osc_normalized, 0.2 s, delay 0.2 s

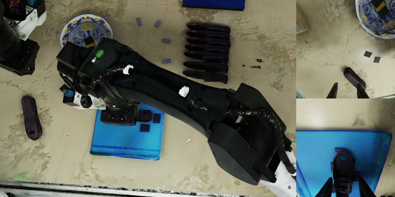R 239 83 44, 0 -6 -100, 100 -10 0, 42. L 317 294 108, 0 0 -100, -40 -91 0, 28. Camera 3 2 860, 31 4 -95, 1 -100 -4

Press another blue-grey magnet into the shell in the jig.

[0.010, -0.034, 0.041, 0.021, 0.014, -0.028, 0.17, 0.139, -0.105, 0.024, 0.010, -0.033, 0.089, 0.40]
